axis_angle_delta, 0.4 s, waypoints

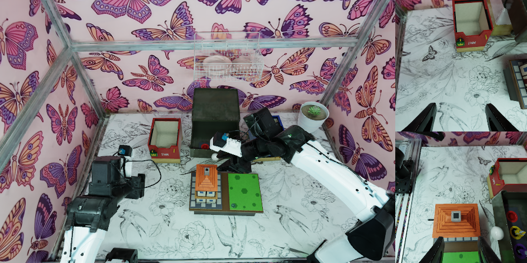R 263 2 281, 8 74 -67, 100 -7 4, 41. L 232 282 248, 70 -8 -71, -12 -99 -2, 59. Camera -123 71 906, 64 0 -77, -1 -100 -1

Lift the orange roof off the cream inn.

right position: -0.3 0.3 -0.7; rotation: -0.02 0.82 0.57 1.8; gripper: 4.0
left position: 0.2 -0.1 0.6; rotation: -0.63 -0.73 -0.27 1.2; gripper: 6.0
